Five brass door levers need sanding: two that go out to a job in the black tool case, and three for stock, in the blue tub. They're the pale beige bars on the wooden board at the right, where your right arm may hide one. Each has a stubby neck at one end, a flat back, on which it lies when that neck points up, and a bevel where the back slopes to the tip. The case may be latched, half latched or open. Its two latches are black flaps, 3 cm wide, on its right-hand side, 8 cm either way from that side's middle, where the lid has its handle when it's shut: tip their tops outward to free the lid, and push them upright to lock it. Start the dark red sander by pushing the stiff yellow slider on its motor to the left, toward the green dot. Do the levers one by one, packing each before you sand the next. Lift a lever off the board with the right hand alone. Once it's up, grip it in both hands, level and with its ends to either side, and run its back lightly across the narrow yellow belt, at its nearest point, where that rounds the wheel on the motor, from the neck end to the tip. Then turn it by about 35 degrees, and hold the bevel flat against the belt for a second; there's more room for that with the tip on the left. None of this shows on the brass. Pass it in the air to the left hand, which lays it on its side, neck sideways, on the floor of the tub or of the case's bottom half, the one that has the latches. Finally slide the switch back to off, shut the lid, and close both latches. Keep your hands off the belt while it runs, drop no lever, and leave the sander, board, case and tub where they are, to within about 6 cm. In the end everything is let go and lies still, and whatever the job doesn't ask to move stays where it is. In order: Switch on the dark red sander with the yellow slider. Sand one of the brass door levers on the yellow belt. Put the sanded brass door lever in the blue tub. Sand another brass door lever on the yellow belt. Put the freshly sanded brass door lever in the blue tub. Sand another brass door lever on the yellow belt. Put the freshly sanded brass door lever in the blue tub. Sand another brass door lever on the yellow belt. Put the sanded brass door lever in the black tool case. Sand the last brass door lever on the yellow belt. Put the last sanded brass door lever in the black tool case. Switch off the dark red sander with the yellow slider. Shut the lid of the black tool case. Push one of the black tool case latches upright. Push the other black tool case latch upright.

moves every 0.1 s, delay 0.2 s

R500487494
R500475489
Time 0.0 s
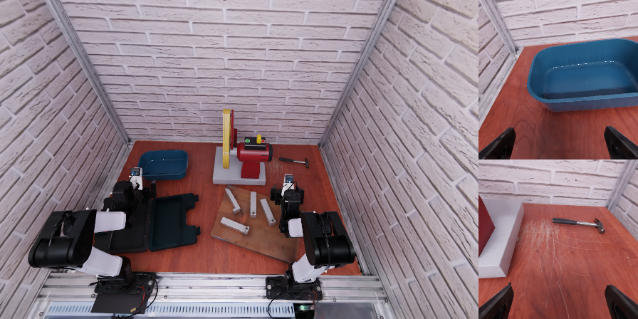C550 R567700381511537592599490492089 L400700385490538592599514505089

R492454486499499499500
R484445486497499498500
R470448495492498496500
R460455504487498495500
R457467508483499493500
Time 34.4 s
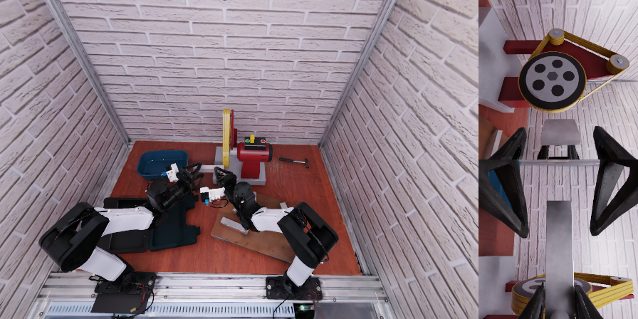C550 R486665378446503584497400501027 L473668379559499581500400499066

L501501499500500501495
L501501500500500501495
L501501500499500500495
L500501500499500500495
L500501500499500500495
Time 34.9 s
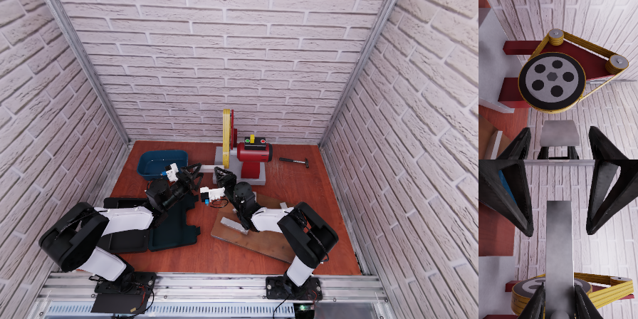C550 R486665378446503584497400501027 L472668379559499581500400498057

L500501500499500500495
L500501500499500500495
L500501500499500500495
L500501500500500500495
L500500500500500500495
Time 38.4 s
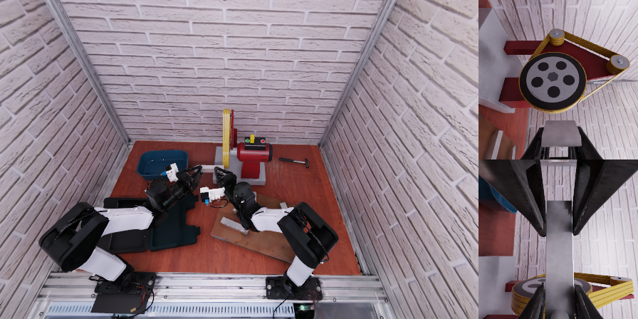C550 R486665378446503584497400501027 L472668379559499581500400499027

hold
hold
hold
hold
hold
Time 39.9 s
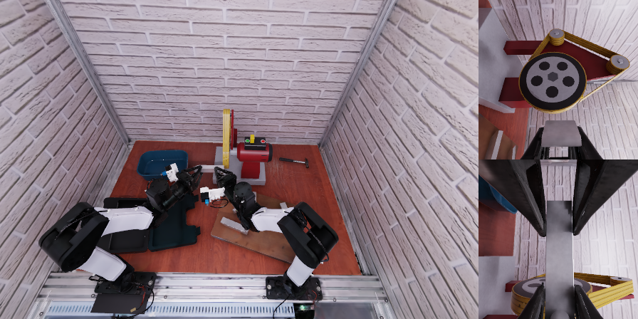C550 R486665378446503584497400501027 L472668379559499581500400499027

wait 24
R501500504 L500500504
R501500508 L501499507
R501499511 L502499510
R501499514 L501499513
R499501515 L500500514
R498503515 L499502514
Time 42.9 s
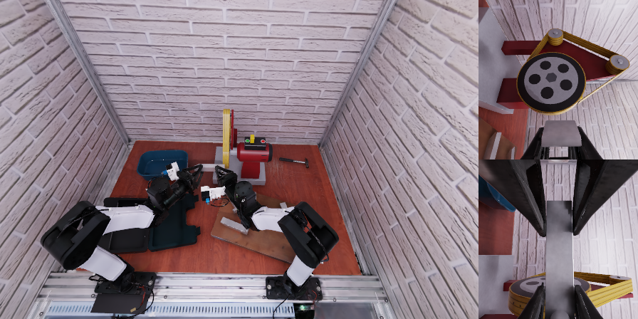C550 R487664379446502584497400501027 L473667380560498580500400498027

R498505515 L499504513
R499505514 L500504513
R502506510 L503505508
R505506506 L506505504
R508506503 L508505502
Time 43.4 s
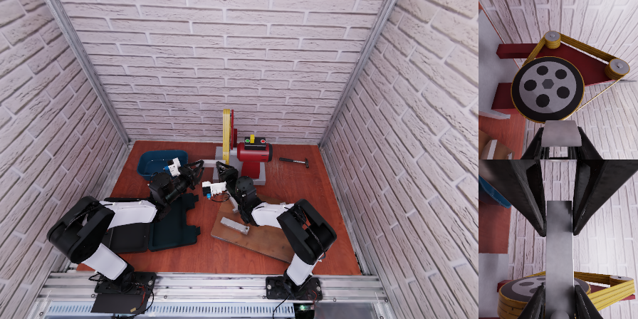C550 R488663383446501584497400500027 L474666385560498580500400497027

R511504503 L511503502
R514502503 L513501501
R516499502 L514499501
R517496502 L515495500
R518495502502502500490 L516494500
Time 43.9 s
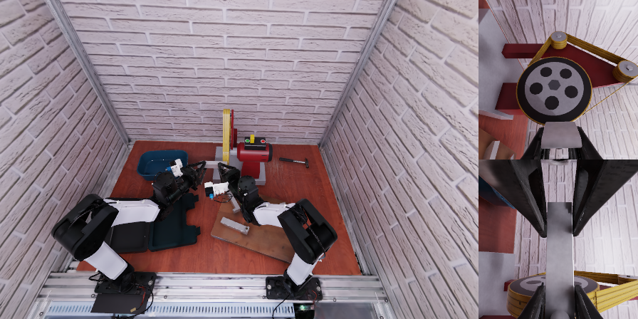C550 R489666384444505583497400504027 L476669386558501581501400500027

R518496502502502500490 L516495500
R518497502502502500490 L516496500
R518498502502502500490 L516497500
R518498502502502500490 L516497500
R518498502502502500490 L516497499
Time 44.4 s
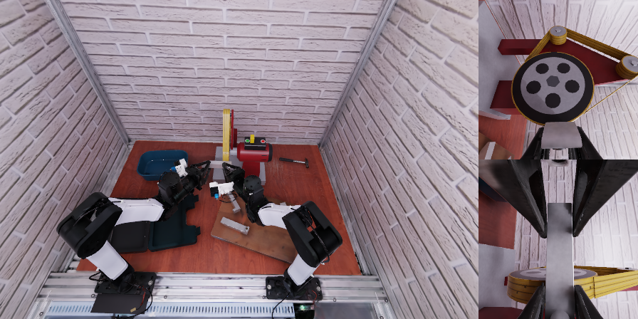C550 R494665384444505583497400504027 L481668386558501581501400500027

R518497502503503500490 L516496499
R518497502503503500490 L516496499
R518497502503503500490 L516496499
R518497502502502500490 L516496499
R518496502502502500490 L516496500
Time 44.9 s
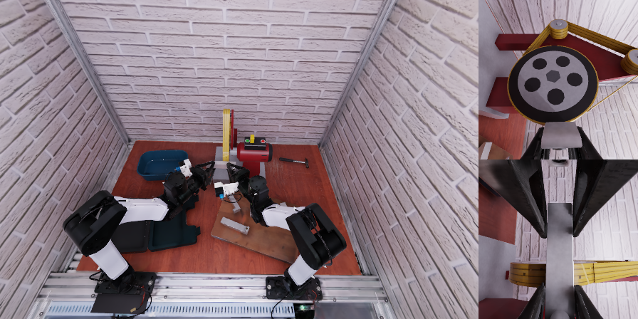C550 R499666384444505583497400504027 L485669386558501581501400500027

R518497502502503500490 L516495500
R518497502502503500490 L516496500
R518497503502503500490 L516496500
R518497503502503500490 L516496500
R518497503502503500490 L516495501
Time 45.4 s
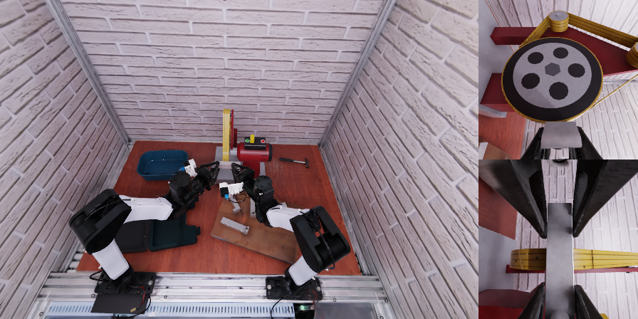C550 R503665384444505583497400504027 L490669385558501581501400500027

R518496502503503500490 L516495501
R519496502503503500490 L516495501
R519496502503503500490 L516495501
R518496503503503500490 L515494501
R518496503503503500490 L515495501
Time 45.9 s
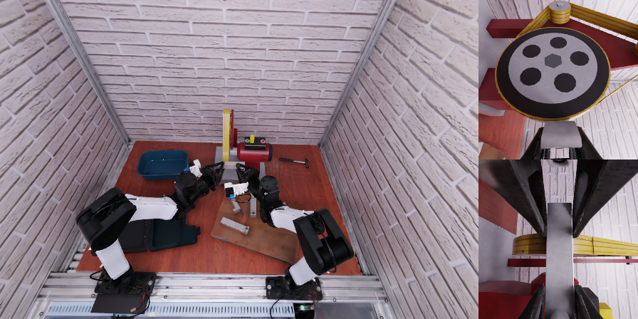C550 R508666384444505583497400504027 L495669385559501581501400501027

R518496503503503500490 L514494502
R518496502503503500490 L515494502
R516495500503505500490 L513493500502503499500
R513495497503508500490 L510494499502505499500
R510496489502514501490 L508495495502511499500
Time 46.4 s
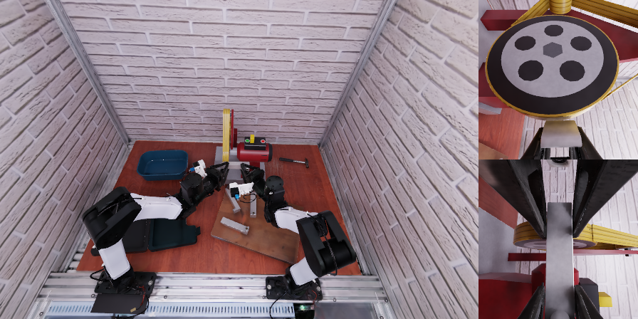C550 R513666384444505582497400504027 L500669385559501581501400501027

R509499483502519501490 L507498490502517500500
R506502481500525501490 L505501489501523500500
R502504481499527501490 L501502489501526501500
R501504487499520501490 L499503490500520501500
R499506489498520501490 L498505491500520502500
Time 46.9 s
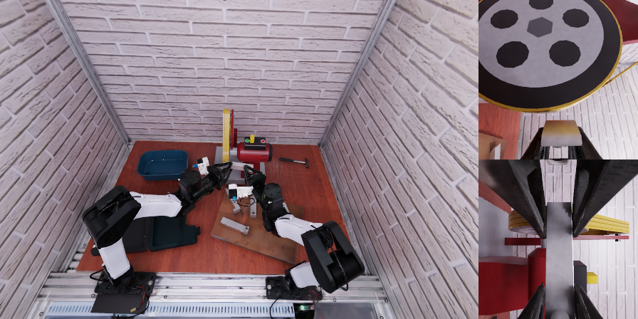C550 R516663379461502592497400501027 L503667383572498569499400498027

R498507490498519501490 L498505493499519502500
R497506491498518501490 L497505495499519502500
R498506494498517501490 L498505496499517502500
R498506497498516501490 L498505499499516502500
R498507497498517501490 L498506500499515501500
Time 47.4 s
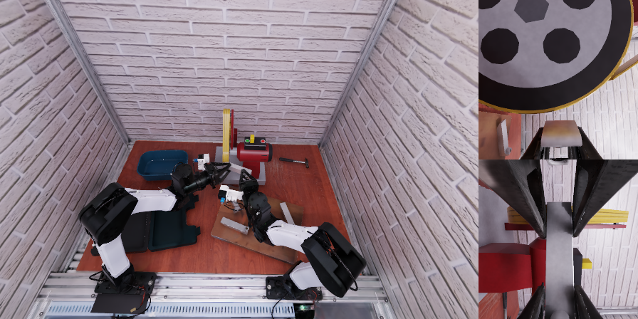C550 R514663374483502598498400502027 L502666381586498550499400498027

R499507498499515501490 L499506500499513501500
R499507498499513501490 L499506499499512501500
R498506498499512501490 L499504499500511501500
R499505499499510500490 L499504500500508501500
R500505501499507500490 L499504500500505501500
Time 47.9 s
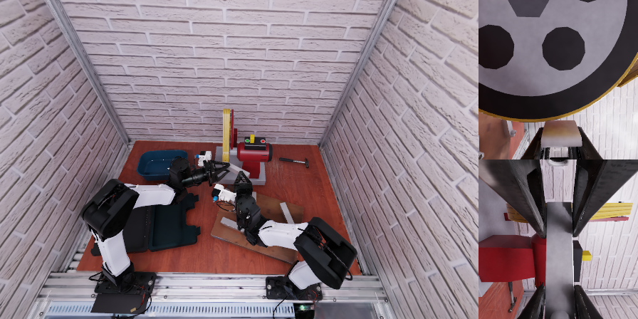C550 R512664372498502600498400502027 L501667380593498536499400498027

R501505501499505500490 L500504500
R502505502499504500490 L500504501
R502505502499504500490 L500504501
R501505502499503500490 L499504501
R501505502 L499504500
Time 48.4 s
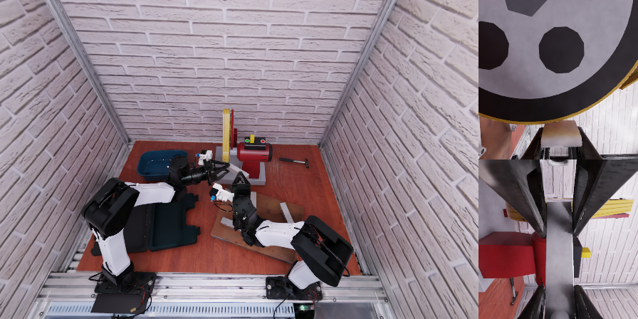C550 R511663371503502600499400502027 L501667380595498532499400498027

R502504502 L500503500
R503503501 L500502499
R503502501
R502502500
hold
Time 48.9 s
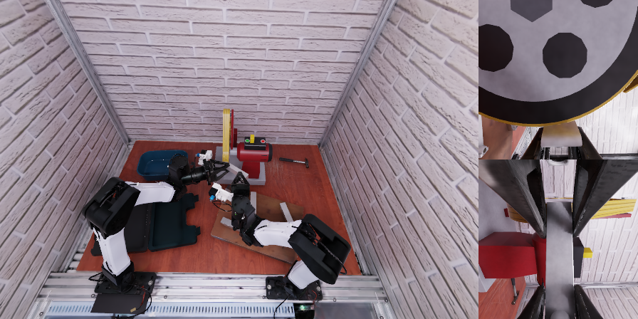C550 R511664372504503600499400503027 L501667381595499531499400498027

hold
hold
hold
hold
hold
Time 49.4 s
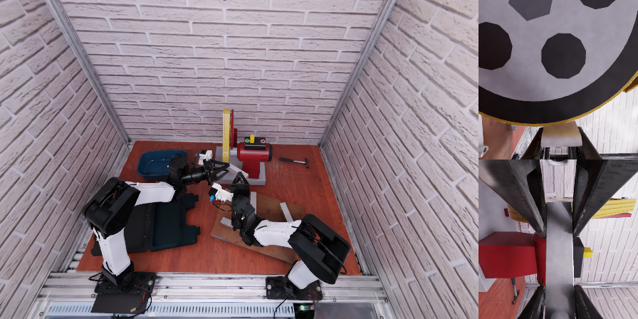C550 R511664372504503600499400503027 L501667381595499531499400498027

hold
hold
hold
hold
hold
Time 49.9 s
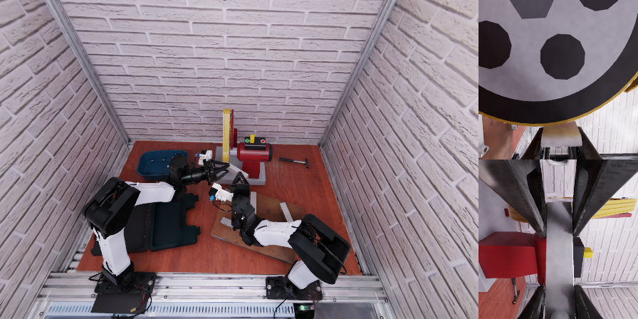C550 R511664372504503600499400503027 L501668381595499531500400498027

hold
hold
hold
hold
hold
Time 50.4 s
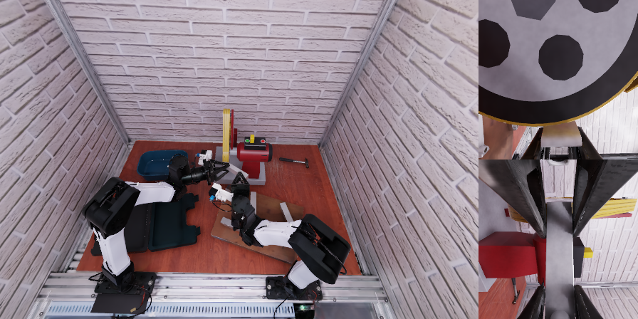C550 R511664372504503600499400503027 L501668381595499531500400498027

hold
hold
hold
hold
hold
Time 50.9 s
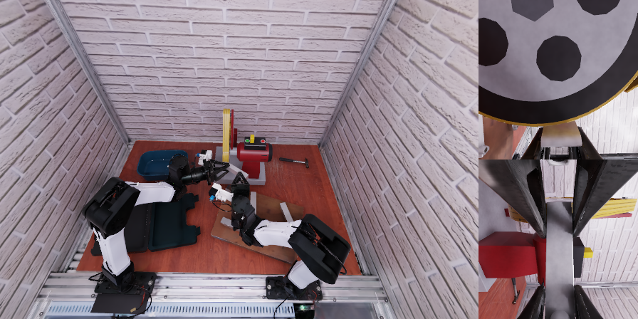C550 R511664372504503600499400503027 L501668381595499531500400498027

hold
hold
hold
hold
hold
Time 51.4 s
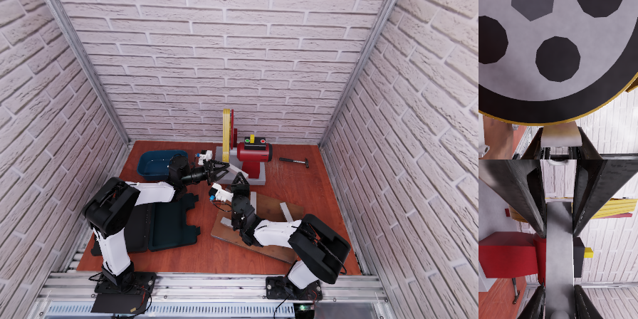C550 R511665372504503600499400503027 L501668381595499531500400498027

hold
hold
hold
hold
hold
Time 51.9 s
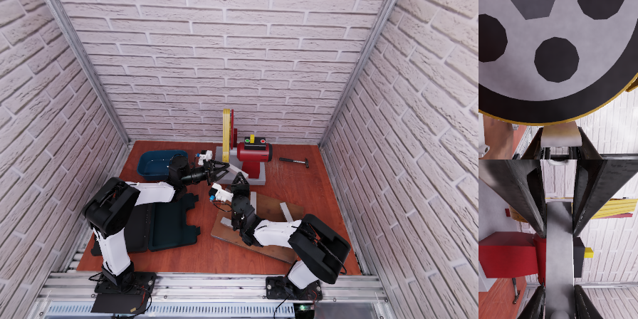C550 R511665372504503600499400503027 L501668381595499531500400498027

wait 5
R500499502 L500499502500500500490
R500499504 L500499504
R500499506 L501499506
R500499508501499500490 L501499507
R500499510 L501499509
R500499511 L501499511
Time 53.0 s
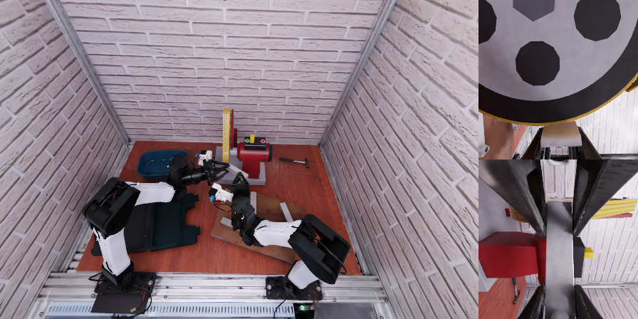C550 R511665372504503600499400503027 L501668381595499531500400498027

R500499509 L501499509
R500499507 L502499507
R500499506 L501499506
R500499506 L501499506
R500499506 L501499506
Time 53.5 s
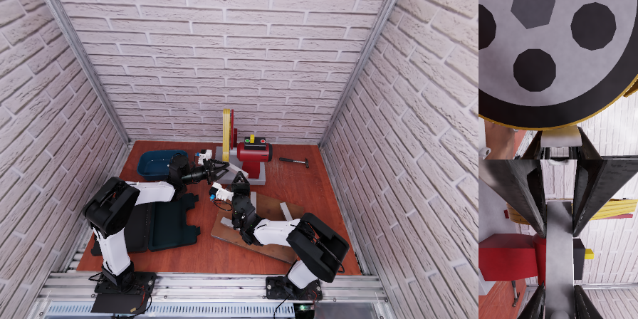C550 R511665373503503600500400503027 L501668382595500532501400498027

R500499504 L501499504
R500500502 L501500502
R499497502 L501496502
R499496502 L500495502
R498495501 L500495502
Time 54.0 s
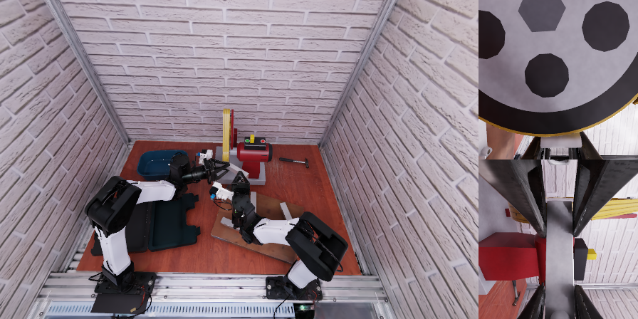C550 R511666374504504600499400504027 L501669382595501531501400499027

R498495501 L500494502
R497495501 L499495502503499499490
R497496500 L499495502503498499490
R497496500 L499496502503498499490
R497497500 L500496502502498499490
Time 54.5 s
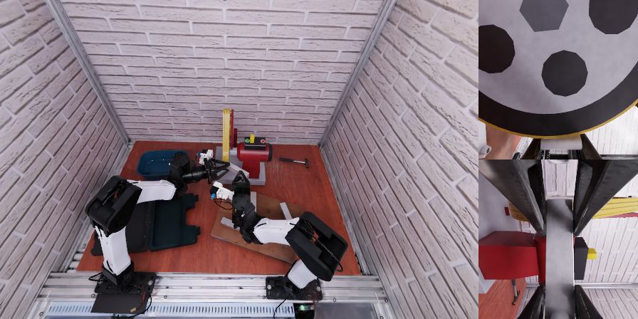C550 R512665374504503600498400504027 L501669382596501530501400500027

R497498500 L500497501
R500500500500500500490 L500500500500500500490
R500500500 L500500500
hold
hold
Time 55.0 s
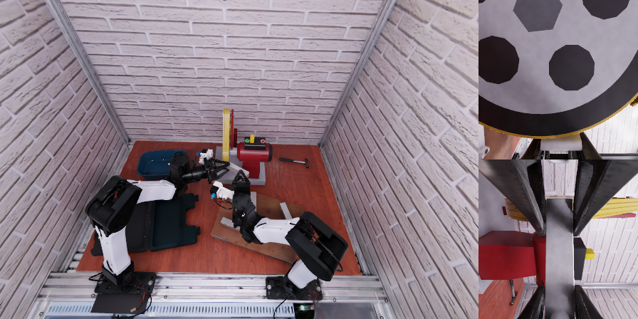C550 R512665374504502600497400503027 L501668383596500530500400500027

hold
hold
hold
R499501499
R499501499
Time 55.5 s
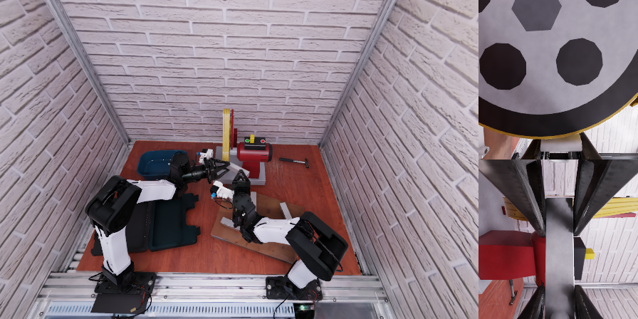C550 R512665375505502600497400503027 L501668383596500529500400500027

R499502499
R499502498
R499502498
R499502498
R499502499
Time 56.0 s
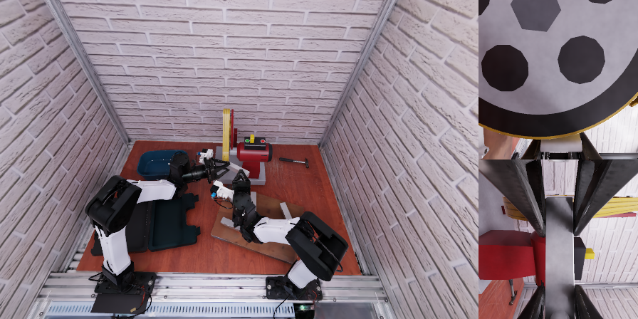C550 R512664375505502600497400503027 L501668383596500529500400500027

R499502499
R499502499
R499501499
R499501499
R499501499
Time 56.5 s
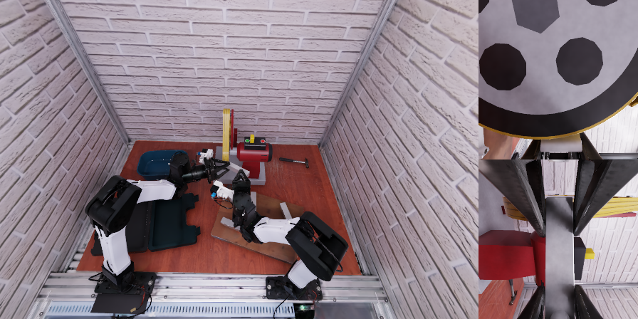C550 R512664375505502600497400503027 L501668383596500529500400500027

R499501499
hold
hold
hold
hold
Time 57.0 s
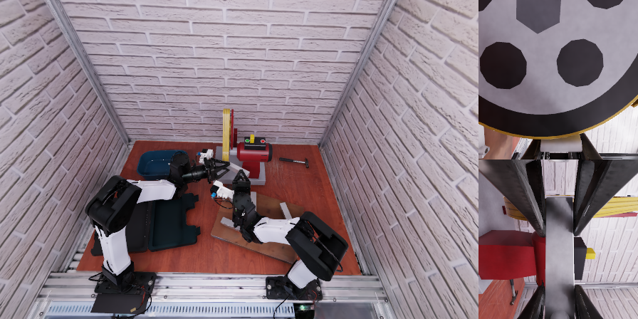C550 R512665375505503600498400503027 L501668383596500529500400500027

hold
hold
hold
hold
hold
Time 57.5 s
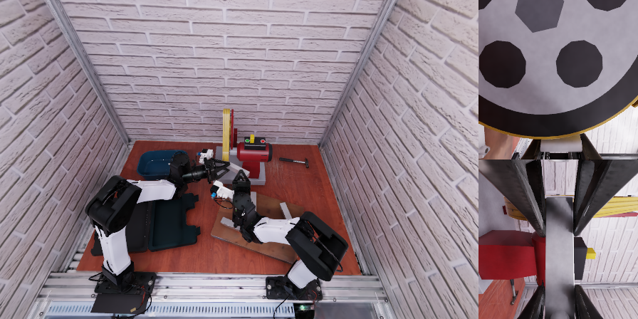C550 R512665375505503600498400503027 L501668383596500529500400500027

hold
hold
hold
hold
hold
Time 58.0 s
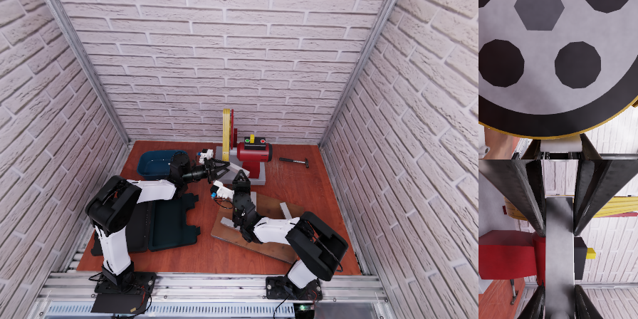C550 R512665375505503600498400503027 L501668383596500529500400500027

hold
R498500490500503500490 L499500492500503500490
R496501480499507501490 L498500484500507501490
R498501477499507501490 L498500479500507501540
R499501478499505500490 L499501480499505501540
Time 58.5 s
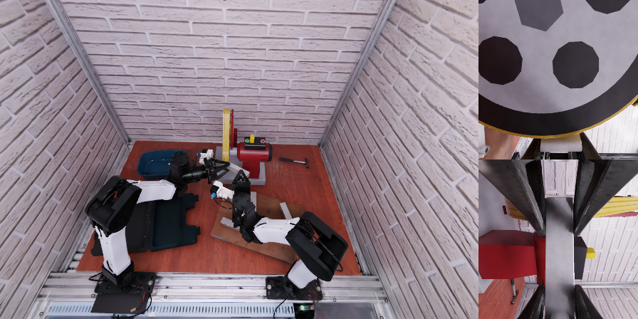C550 R512665374506503600498400503027 L501668382596500528500400500027

R500502478 L499504476499503500540
R499504474498499500490 L500507471498504499518
R495507477494497503490 L499508473497505499510
R492507483489496506490 L500505478497507499500
R490509492484497510490 L497503486498509499500
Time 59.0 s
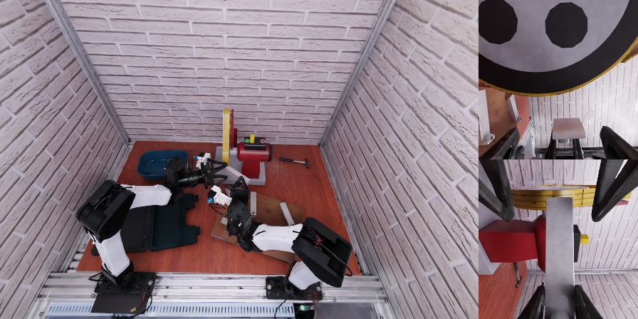C550 R512663364514504599500400504027 L499669375596500528501400497082

R486510497480496512490 L495503489498511499500
R484513499477495513490 L494505489497512499500
R484520497474494513490 L493508490496512500500
R485525497472494512490 L495510490495508500500
R487526496472494513490 L496513489494503500500
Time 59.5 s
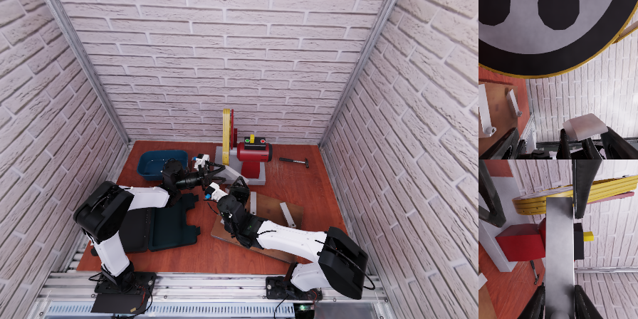C550 R510660362512520597517403518027 L497668373597498524500400493082

R488525496471495514490 L497514489494498500500
R488526496471495514490 L498512489494495499500
R487523497471496515490 L498507492495490498500
R486523497472495515490 L499504493496487498500
R484524495471495515490 L498503495496485497500
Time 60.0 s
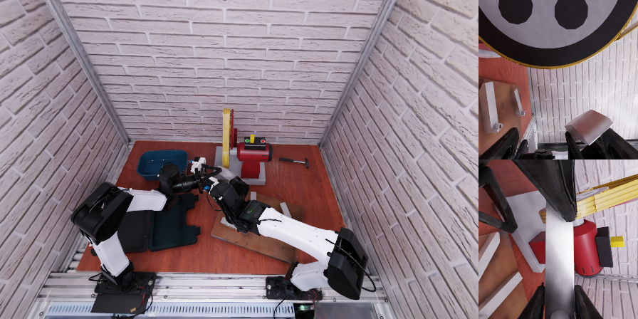C550 R508662363502547588534417544027 L494671371596499529500400494083

R483524494471494515490 L497502498496483497500
R482522494471494515490 L496504500496482497500
R482520493471494516490 L495505500495482497500
R481519493471494517490 L495505500496482497500
R480519492471493517490 L494504501496481496500
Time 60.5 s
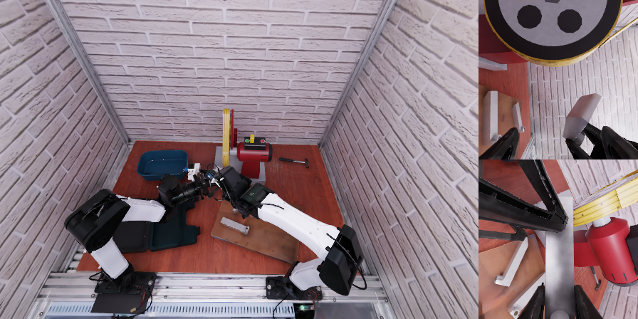C550 R506665364490568572548440563027 L492672370587497549501400493083

R480519491471493518490 L495505501496481496500
R479518490471493518490 L494505501496481496500
R479516489472493518490 L494505501496482496500
R478514489474493517490 L494505501496483496500
R480512488477493515490 L495505501497486496500
